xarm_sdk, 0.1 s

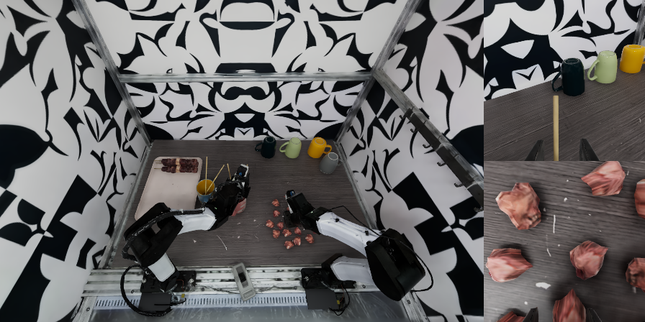R 242 -194 29, 42 9 -90, 21 -98 0, 39. L 370 11 184, 91 -39 -15, -41 -91 -11, 31. Camera -128 41 909, 62 -2 -78, -2 -100 1
right.set_servo_cartesian([241.7, -194.3, 29.1, -179.8, -25.7, 12.2])
right.set_gripper_position(349)
left.set_servo_cartesian([370.4, 11.0, 184.2, -145.1, -79.4, -58.6])
left.set_gripper_position(277)

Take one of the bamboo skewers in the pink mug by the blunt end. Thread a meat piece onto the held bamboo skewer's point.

right.set_servo_cartesian([236.0, -199.5, 16.0, -180.6, -24.0, 11.9])
right.set_gripper_position(337)
left.set_servo_cartesian([378.7, 11.5, 177.7, -149.5, -78.4, -54.2])
left.set_gripper_position(271)
